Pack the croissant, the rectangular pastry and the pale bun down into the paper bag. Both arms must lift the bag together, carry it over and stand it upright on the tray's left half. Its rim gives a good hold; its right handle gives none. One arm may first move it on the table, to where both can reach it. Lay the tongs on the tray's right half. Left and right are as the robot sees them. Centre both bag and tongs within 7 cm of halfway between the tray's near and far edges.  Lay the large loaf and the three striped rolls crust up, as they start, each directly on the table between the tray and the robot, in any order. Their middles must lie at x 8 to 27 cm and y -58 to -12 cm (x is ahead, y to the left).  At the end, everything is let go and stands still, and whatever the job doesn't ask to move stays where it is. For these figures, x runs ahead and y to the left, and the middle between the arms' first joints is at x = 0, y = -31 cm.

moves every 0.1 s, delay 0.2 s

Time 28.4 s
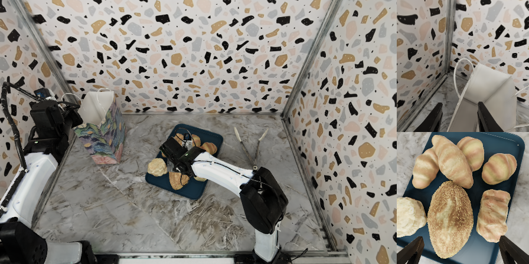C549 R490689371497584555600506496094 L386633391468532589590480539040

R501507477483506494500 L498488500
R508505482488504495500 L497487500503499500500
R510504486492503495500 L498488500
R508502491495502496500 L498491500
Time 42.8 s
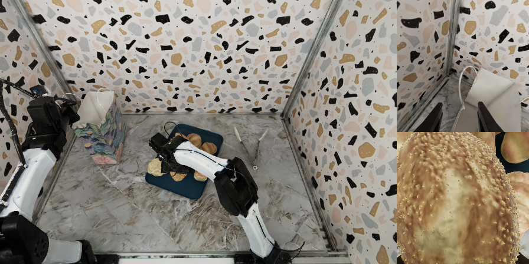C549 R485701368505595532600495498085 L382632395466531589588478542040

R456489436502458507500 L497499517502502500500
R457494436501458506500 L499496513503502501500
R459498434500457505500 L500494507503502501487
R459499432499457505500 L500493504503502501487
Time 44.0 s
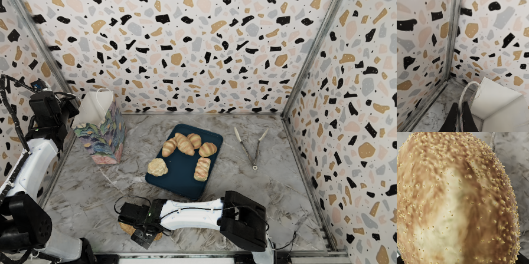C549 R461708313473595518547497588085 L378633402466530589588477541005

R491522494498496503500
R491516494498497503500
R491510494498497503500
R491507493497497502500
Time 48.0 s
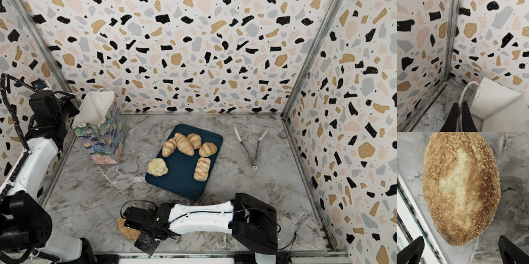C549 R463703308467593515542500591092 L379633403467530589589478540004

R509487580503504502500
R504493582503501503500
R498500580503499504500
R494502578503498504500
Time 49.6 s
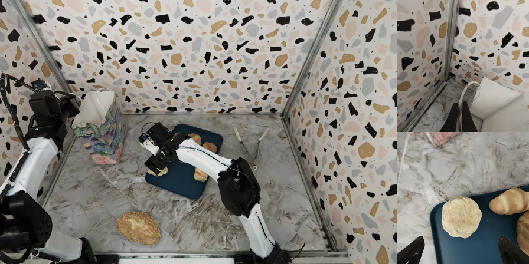C549 R463690375458586530553496585092 L379633403467530589589477540004

R499503502
R500501502
R500499502
R499499502
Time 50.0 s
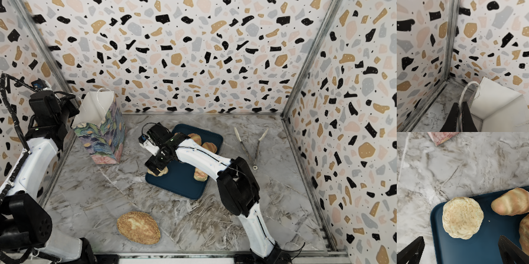C549 R463691375458586528552498585092 L379633403467530589589477540004

R499499501
R499499501
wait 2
R497504503
R494510504
R489523508
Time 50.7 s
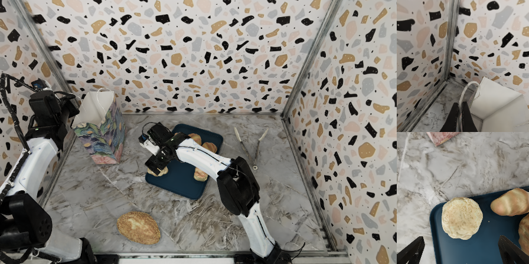C549 R463691375458586528552498585092 L379633403467530589589477540004

R485535512
R487541510
R490542508500501500500
R494533504
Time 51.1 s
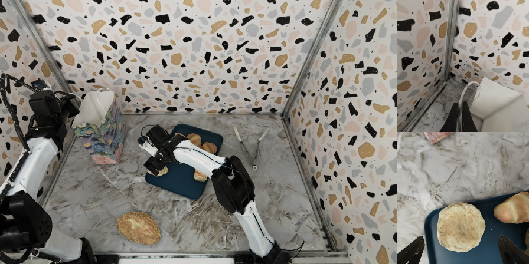C549 R460699378458586528552498585092 L379633403467530589589477541004

R497529501
R500526498
R501525498
R502522497
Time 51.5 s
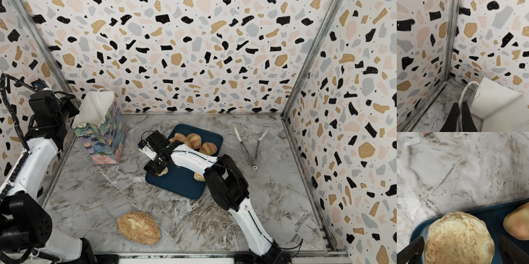C549 R458708380457586529552497585092 L379633403467530589589477541004

R502519497
R503515496499501498495
R504512496499501498495
R504511495498501498495
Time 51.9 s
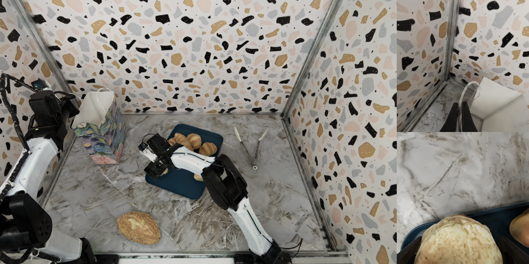C549 R457711381456585529552497585092 L379633403467530589589477541004

R505512494498501498495
R505512494498501497495
R504510495498501498495
R502505497499501498495
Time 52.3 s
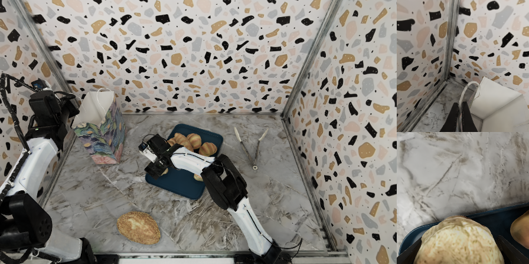C549 R457712381456585529552497585085 L379633403467530589589477541004

R501503498499500499495
R501502498499500499495
R502502498499500499495
R501497498499500499495
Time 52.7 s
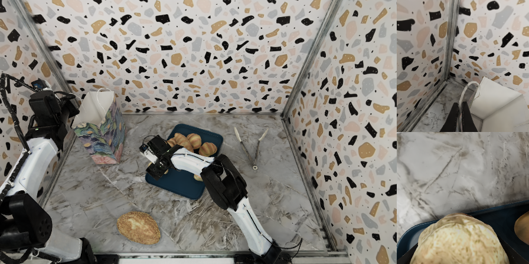C549 R458714380457586529553498585079 L379633403467530589589477541004

R502492498499500499495
R502478498500500499495
R501464499500500499495
R501449499500500500495
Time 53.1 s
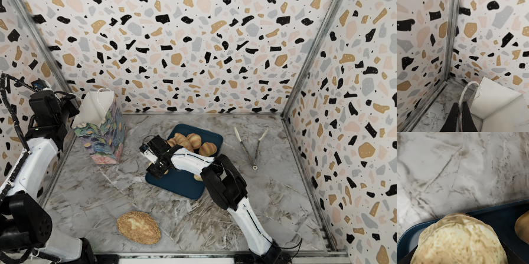C549 R458714380458586529553498585074 L379633403467530589589477541004

R499436501501500501508
R499439502502500502500
R499445500502500503508
R501459498502500503508
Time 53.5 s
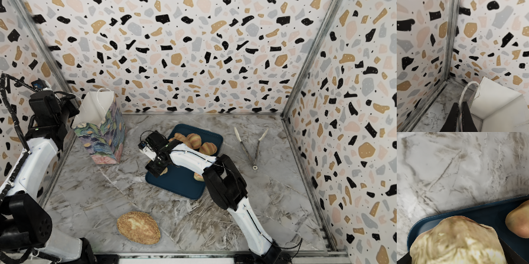C549 R458707380460588527553498585079 L379633403467530589589477541004

R501466498502499503495
R499466500503499504495
R497464502504499505495
R495463502505499505495
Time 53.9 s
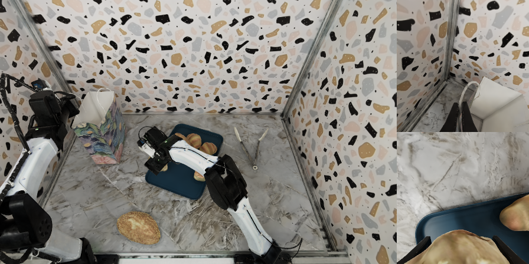C549 R459704379462589525553499585074 L379633403467530589589477541004

R495463503505499506495
R495465503505499506495
R497473502504499505495
R497485501503499503495
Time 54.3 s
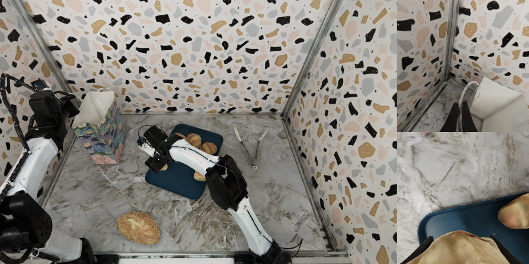C549 R459700379461588526553498585068 L379633403467530589589478541004

R498499500500499500495
R499507500499499499495
R499508500499500499508
R500511499
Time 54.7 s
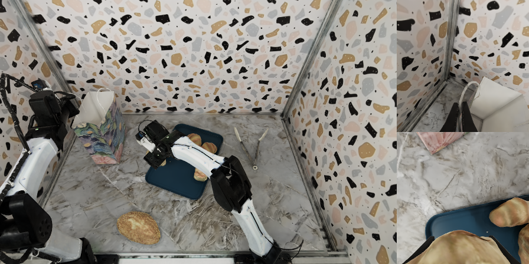C549 R458692380457585530553497585066 L379633403467530589589478541004

R500511499
R501511500
R501511500
R501511500
R500511499
R500510500
R501508500
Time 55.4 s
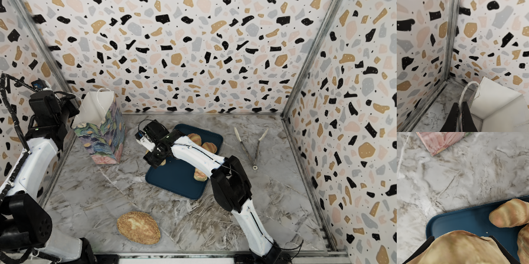C549 R458692380457585530553497585066 L379633403467530589589478541004

R501505500
hold
hold
R500498501
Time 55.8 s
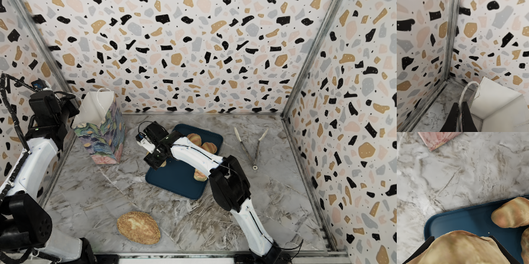C549 R458695380458586528553498585066 L379633403467530589589478541004

R500498501
R502492497501500501500 L502499500
R504487493501501503500 L503497500500500501496
R509475485502502506500 L509493500500500503496
R512456480503503509500 L513488500500501505496
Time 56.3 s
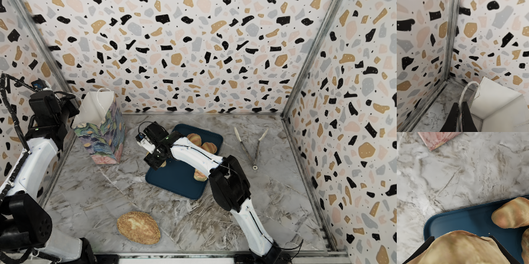C549 R458696380459587528553498585066 L379633403467530589589478541004

R511433479506504514500 L518486497500501508496
R506421480509505518500 L523484496500503510496
R506426477508505519500 L528483492500506513496
R507436475507506518500 L531484487500508515496
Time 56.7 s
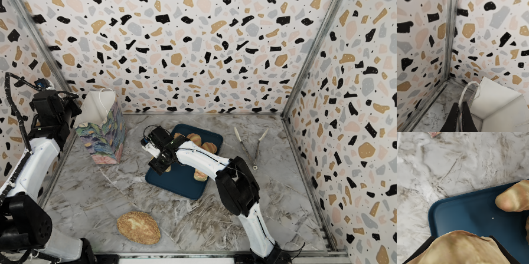C549 R464693373458586528555500583066 L382632403466529589589481540004

R508443475506507519500 L532486479501511516496
R508445475506507520500 L532487475502513517496
R506442476508509525500 L531489469503516518496
R504439476509511529500 L532490466503518519496
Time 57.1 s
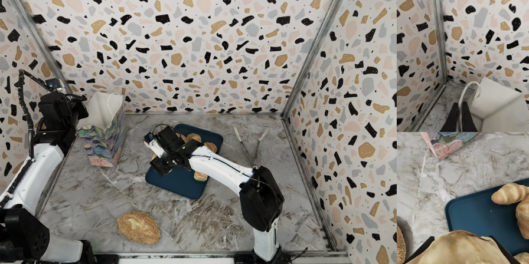C549 R468678365448578535559503580066 L391629398470526592594493533004

R500441478511514535500 L532493461504520519496
R496444482513516539500 L532494457505521519496
R494447487514517542500 L531497454506522518496
R493447490514518544500 L531498452507522518496
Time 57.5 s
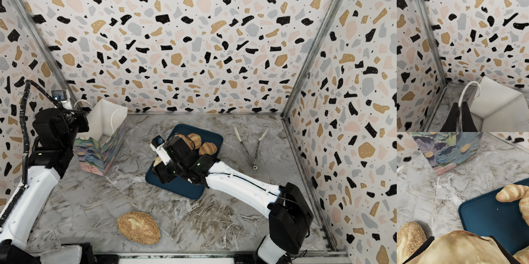C549 R470669354436563543564513576066 L399628385480519596598509518004

R492445495514518543500 L532502453507521517496
R491442497514518542500 L530505453507518516496
R486449508512514534500 L531509458506515514496
R483459516509511526500 L533513461506513514496
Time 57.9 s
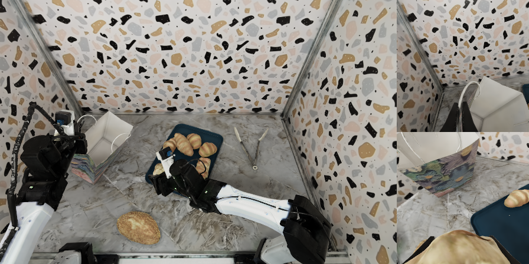C549 R468667347427539556567526569066 L407629368497511599597525500004

R480473522506508518500 L538517469505510513496
R477487523504506512500 L540517475506506513496
R475486522504504510500 L537520480506501512496
R473481521505503511500 L531521483507496510496
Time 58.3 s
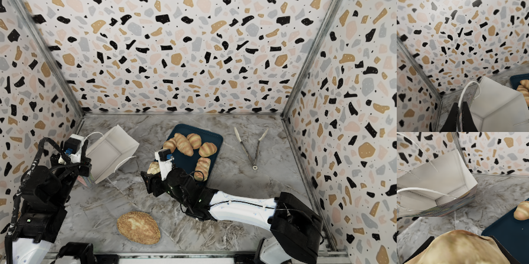C549 R462665349426524563567534565066 L418633353510503599591540490004

R477478519505503511500 L523521485506493508496
R480478517505503510500 L518520486506491507496
R488476513505503509500 L511518489506490505496
R493473510505503509500 L507516490505490503496
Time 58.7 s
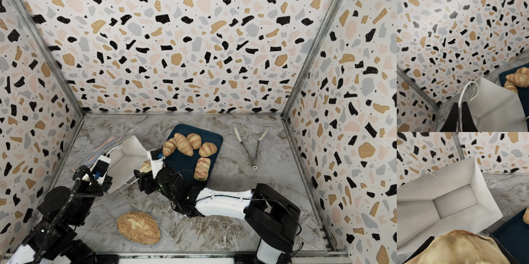C549 R454670353427523564568535565066 L434641346519498598583554486004

R497471508504503509500 L502512494504490501496
R498472508504502508500 L501509495503490501496
R498473507504502508500 L498506499502491500496
R498473507504502508500 L497503499502492499496
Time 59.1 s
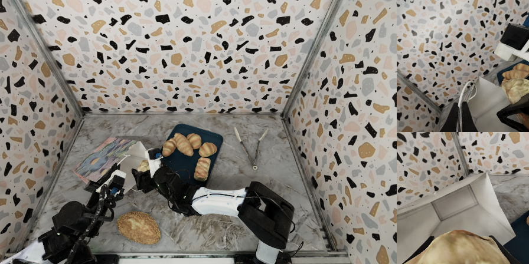C549 R452670354427522564567535565066 L441647341518493598578562490004

R499476507503502507500 L495498500502494497496
R500484505502502505500 L495495500502496495496
R502492504501502502500 L497493500502498495496
R502497501 L500493500502499495496
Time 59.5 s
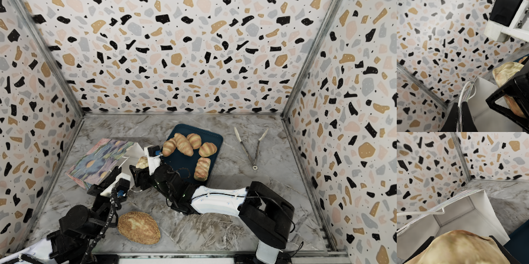C549 R451666355426517565566537566066 L440650341512493599576565495004

L501493500502500495496
L502493500502501495496
L502493500501501495496
L502494499501502495496
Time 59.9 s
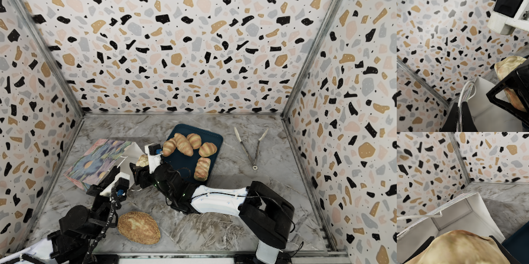C549 R452664356427515567566537565066 L439650341509493599576565498004

L502495499501502496496
L502495499501502496496
L502495499501501496496
L502496499501501496496
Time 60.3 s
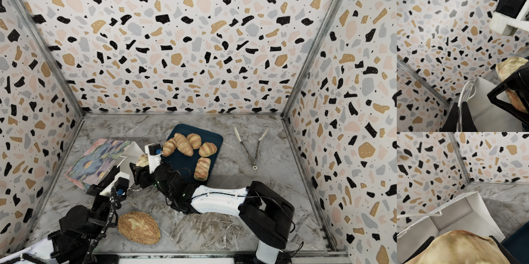C549 R452664356427515567566537565066 L439649341508492599577564499004

L501496500500501497496
L500497500
L500498500
L500498500
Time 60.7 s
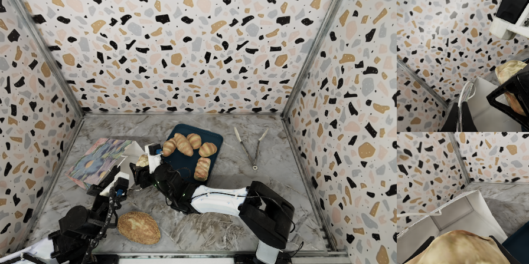C549 R452664356427515567567537565066 L440649341509492599578563498004

L500498500
hold
hold
hold
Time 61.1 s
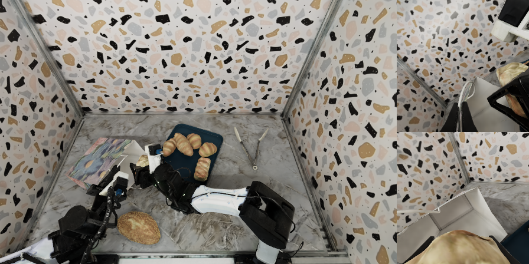C549 R452664356427515567567537565066 L440648341509491599579561498004

hold
hold
R496500502499496501500
R492501505498493502500
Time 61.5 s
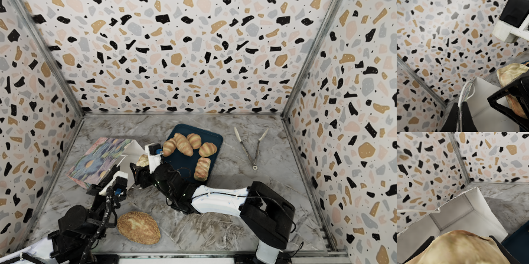C549 R452664356427515567567537565066 L440648341509491599580560498004

R484504509498490503500
R478511512497489502500
R469524512497490500500
R464536512496492499500
